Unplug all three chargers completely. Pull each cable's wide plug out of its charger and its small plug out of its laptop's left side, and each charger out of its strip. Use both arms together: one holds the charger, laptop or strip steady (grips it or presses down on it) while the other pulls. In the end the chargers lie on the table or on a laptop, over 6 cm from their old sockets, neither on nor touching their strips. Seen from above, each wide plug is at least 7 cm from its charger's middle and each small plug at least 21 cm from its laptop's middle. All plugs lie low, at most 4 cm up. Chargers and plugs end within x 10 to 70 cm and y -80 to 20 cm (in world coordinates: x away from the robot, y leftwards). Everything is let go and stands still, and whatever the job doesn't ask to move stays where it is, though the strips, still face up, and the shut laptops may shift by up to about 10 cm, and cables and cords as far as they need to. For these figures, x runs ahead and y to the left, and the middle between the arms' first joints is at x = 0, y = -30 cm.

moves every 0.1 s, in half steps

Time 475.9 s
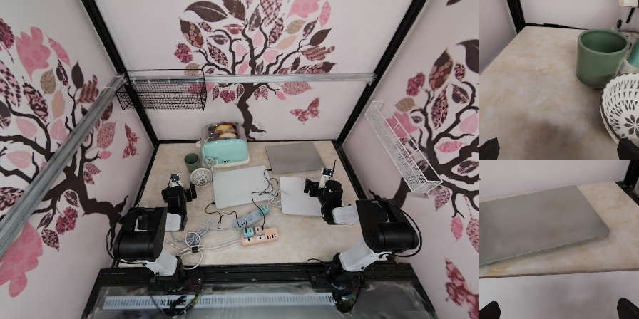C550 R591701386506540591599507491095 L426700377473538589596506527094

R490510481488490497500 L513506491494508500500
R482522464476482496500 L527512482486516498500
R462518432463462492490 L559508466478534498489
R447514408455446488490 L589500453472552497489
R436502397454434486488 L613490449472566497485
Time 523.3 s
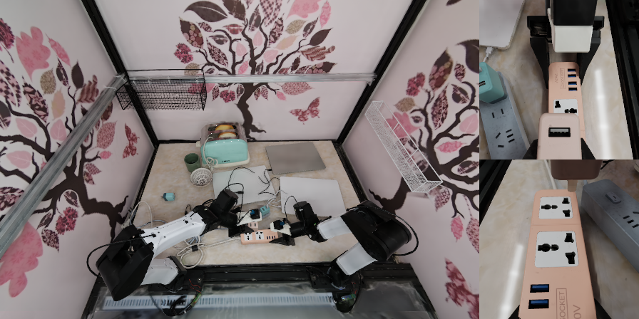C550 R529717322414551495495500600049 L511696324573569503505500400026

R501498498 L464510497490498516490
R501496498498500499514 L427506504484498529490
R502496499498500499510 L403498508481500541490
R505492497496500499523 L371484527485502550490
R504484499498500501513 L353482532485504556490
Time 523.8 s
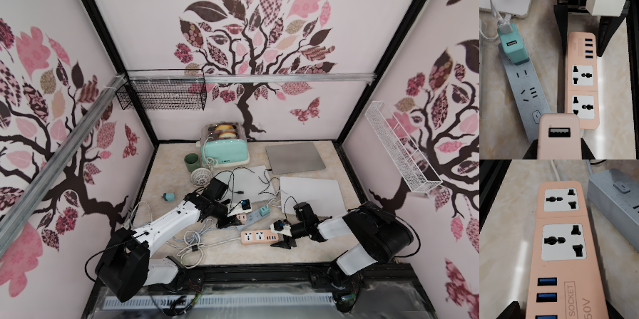C550 R530718320416554493494504600067 L496691332561579504510497401026

R511480499498500501508 L337500549489506565490
R519480499495500503500 L331516555490510570490
R535468501495500503500 L327536561491514574490
R547456502496498507500 L326544566495516575490
R537446510505494512500 L324554564493518577490
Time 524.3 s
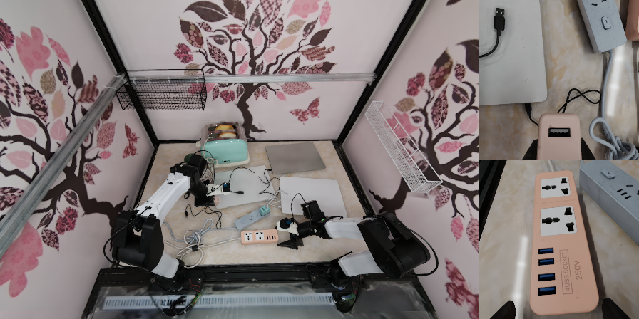C550 R538715322418557496499506600071 L466691351529595507512503401026

R522450512512490516500 L321558561490520578490
R504464501509488515500 L320558563490518578490
R494472498507490514500 L321554567490516578490
R489476501505494514500 L344556561492514572490
R488474507505496514500 L368558557495512569490
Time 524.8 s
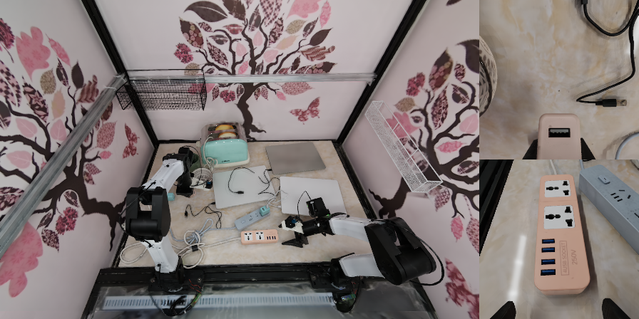C550 R541712322418556495496503600071 L436701366489599505504505400026

R487474509505496514500 L411566531493510558490
R487476509505498514500 L443570514493506550490
R489478510505498512500 L464566495492504539490
R494484509504500509500 L476564479485502533490
R496490509 L487546480487502526490
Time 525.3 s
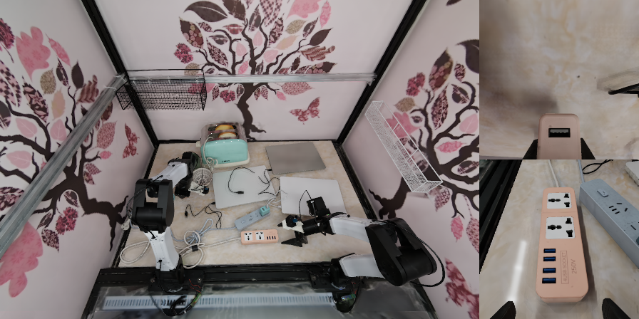C550 R540710322415552494494501600071 L428710369468595505499505400026

R498496508 L490532483489500518490
R499500504 L490522483490498514490
L490520481491498512490
L491520479489498512490
L493520480489498512490
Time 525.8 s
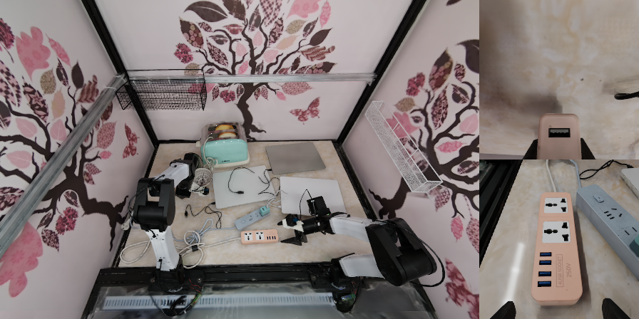C550 R540709323414551495494499600071 L427712370464593505499505400026

R501504498 L495520480489498510490
R501504498 L496514483490498506490
R501504498 L497506487495498503490
R501504498 L498502491
R501504498 L498502491
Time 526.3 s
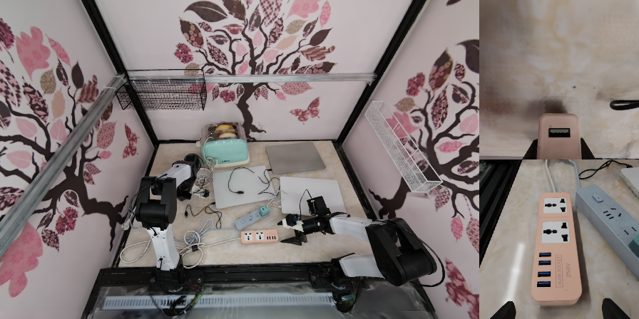C550 R540709323414551495495500600071 L426714368461592502500502400026

R501504498 L500500492
R501504498 L500500494
L500500494
L502500494
L501500496
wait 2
R502502499 L501500496498500499525
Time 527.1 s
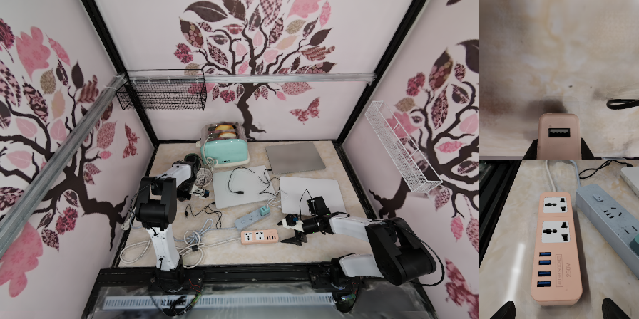C550 R540709323414551495495501600071 L426714368461592501500501400027

R503502497 L502500494496502499525
R504490491493500496500 L504490491495500495521
R504480485489498495500 L506476493496500493500
R503440488485498494500 L517444496498500483500
R503404495485500494500 L528412503503500474500
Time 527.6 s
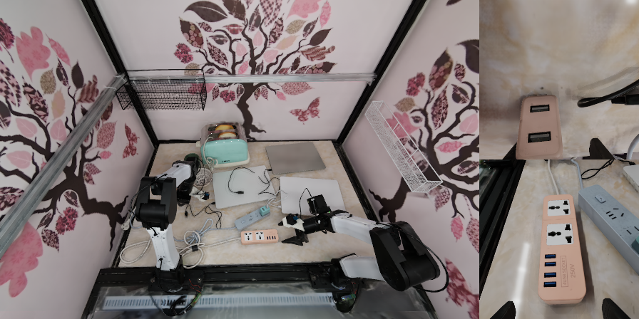C550 R540705323415552493495505600071 L428712363464593494500493400049

R499374510487494495500 L543400517514496462500
R500368515486488492500 L554402522522490456500
R498392532487474486483 L570424516521486450500
R497418545488462482483 L584442509518480445500
R497452559493452478476 L595446510522476440500
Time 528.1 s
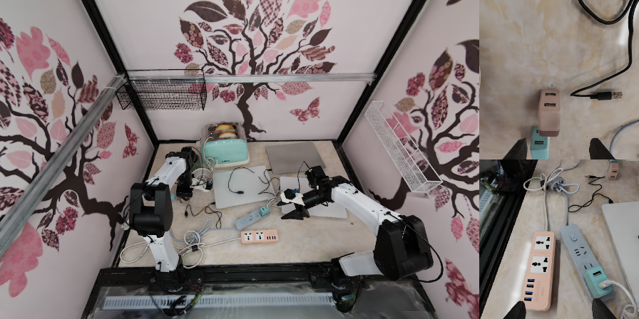C550 R537681337419556484484505599052 L438700364489599498507499400049

R498468564500448477486 L602442514525472436500
R493496566511446480480 L603438518527472435500
R491518568517446484487 L601442518527474437500
R490556537515460489492 L600448522528476439500
R491582510512472493500 L599450524530480442500
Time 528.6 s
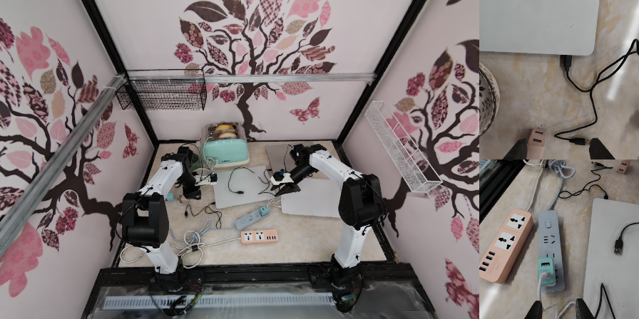C550 R533684355431565470459499591029 L453694362522597507525501403049

R499576481503484495500 L603448525532482442500
R499560479499490496500 L605444527534482441500
R499536487499494498500 L609444526538484440500
R499520489 L613440525542486441500
R498508493 L623438520545488437500
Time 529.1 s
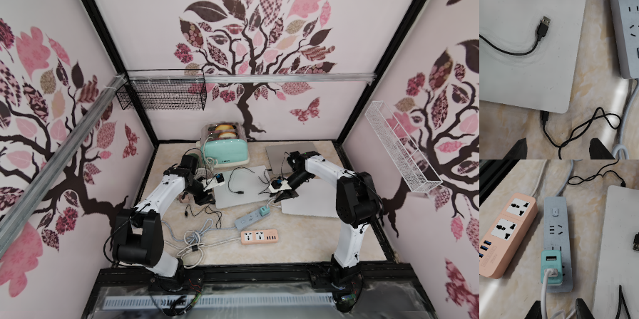C550 R533693354433567468456499590029 L470692357548586519536501407049

R499506489 L630434517550490436500
R501504488496496499500 L639432505551492433500
R501504488496496499500 L647428497554492429500
R501504488496496499500 L652420488553492425500
R501504488494496498500 L652410481554490421500
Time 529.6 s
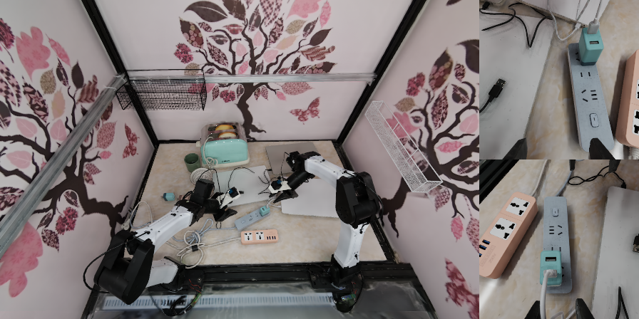C550 R533693353433567467455498589029 L494696344570564531539501408049

R503504490 L640416493551488422500
R502502492 L627424504549484422500
R501498498 L601462524537484435500
R500496500 L582502534528484447500
L559512536521486460500
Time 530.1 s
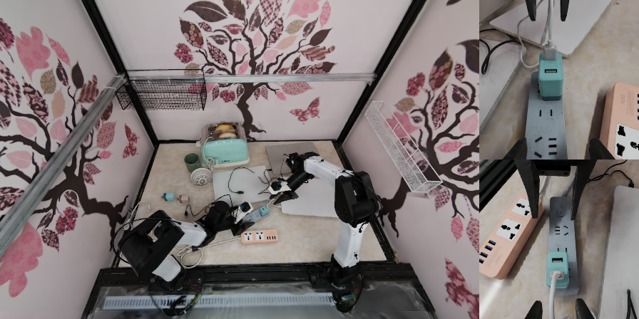C550 R533694352434566465454501589029 L511708338580548536543497410049

R499496502 L542498536521488468500
R499498504 L536448538527492468500
R499498504 L522450526521494476500
R499498504 L517450521517496482500
R499498504 L516452519519498484500
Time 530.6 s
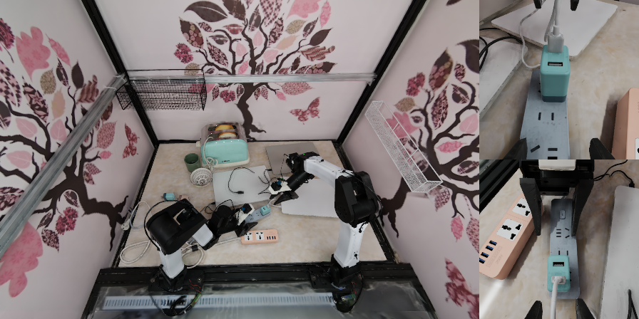C550 R533694352434566465454501589029 L514711340582541540546496411049

R499498504 L516452519519498484500
R499498504 L516454517519498484500
L514456516516498486500
L513464512513500489500
L510470511511500490500
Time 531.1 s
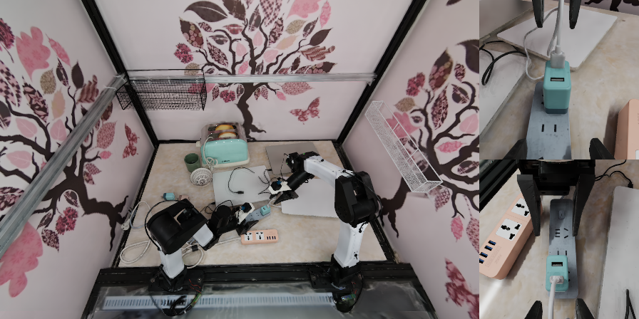C550 R533694352434566465454501589029 L515707342583536543546498411049

L508478508508500494500
L507484506505500495500
L505492505
L503496503
hold
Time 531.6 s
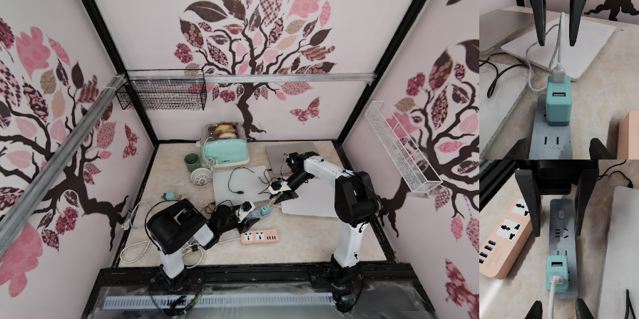C550 R533694352434566465454501589029 L516705343584532544546500411049

hold
L499504498
L499504498
L499504498
L498504499
L498504499
L498504499
L498504499
R495506497 L502504501
R491512496 L505506503
R480524489 L514508508
R474534481 L522510510
R474536479499504498500 L531512514
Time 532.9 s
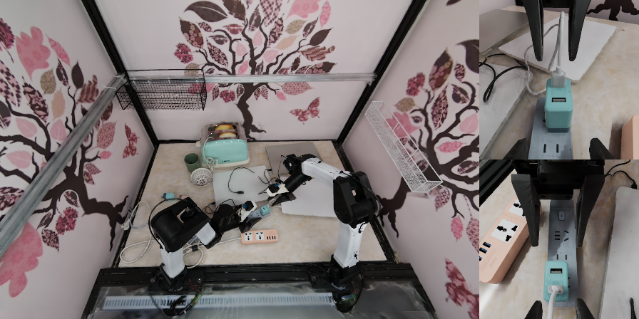C550 R531697351435567465452500588029 L518705344584532543546500411049

R479530484 L535514517
R487520495500506500495 L534514519
R492512500502504501495 L530512518
R496504501502504501492 L521510514
R499502496500502500494 L514508510
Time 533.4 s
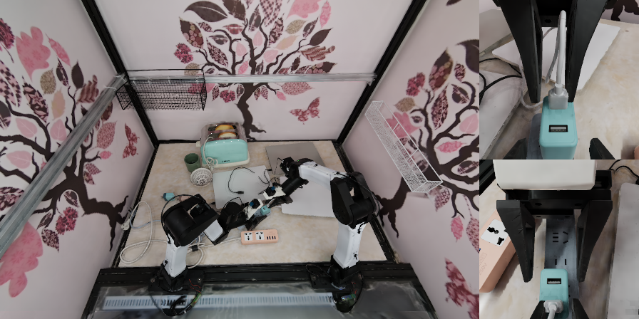C550 R528700350434567466453499589021 L525708347584532543546500411049

R500502494 L507506504
R500502492 L504506501
R500502492 L502504501
R500500494 L502504501
R499500496 L502504501
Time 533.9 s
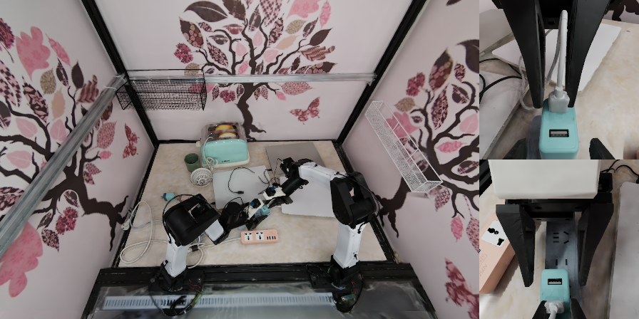C550 R528701350434567466454500589020 L525708348584532544546500411049

R499500496 L502504501
R499500496500500500495 L500504500498500501495
R501500496500500500495 L500504500498502501495
R501500498500500500491 L500504500500502500490
R500500500500500500492 L500500500500500500490
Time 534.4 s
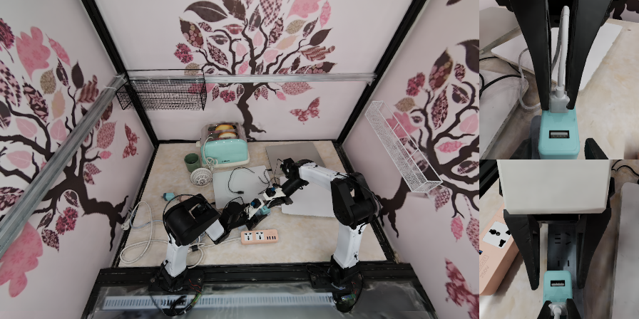C550 R528701349434567466454500589013 L525709348584533544546500411039

R500500500500500500493 L498500501500500500490
R500500500500500500494 L498496501502500499490
R500500500500500500495 L499496502501500498490
R500500500500500500505 L500496500502500499490
L500496500502500499490
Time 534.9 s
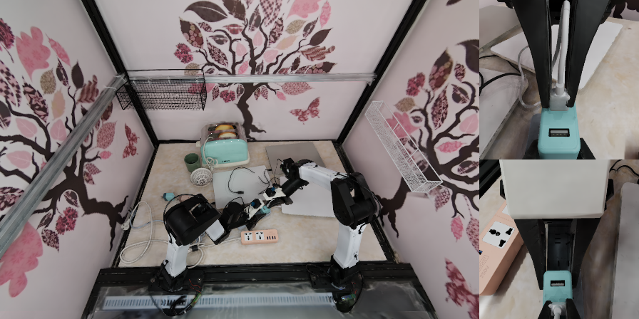C550 R528701349434567466454500589013 L525709348584533543546500411026

L500496500502500499495
L500496500501500498495
R499490504501500502500 L474558481483500518495
R496482507502502507500 L450620460465498538505
R495468511503504511500 L425662437451498553500
R494452517504504516500 L400704414437496568500
R493440521505506520500 L396710409434496572500
